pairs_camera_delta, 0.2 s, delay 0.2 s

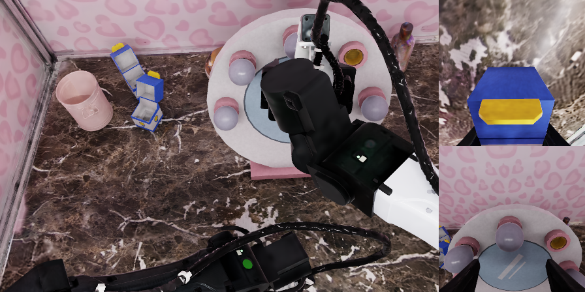R 123 -115 670, 7 -65 76, 100 1 -8, 75. L 44 276 788, 10 49 87, 30 82 -49, 51. Camera 856, -13 -47 -87

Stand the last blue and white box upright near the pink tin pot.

R: position x=-2 y=-1 z=+0 rotation rx=+0.4 ry=-0.8 rz=+0.1 grip=+1 | L: position x=+0 y=+1 z=+2 rotation rx=+0.0 ry=+0.0 rz=+0.1 grip=-7
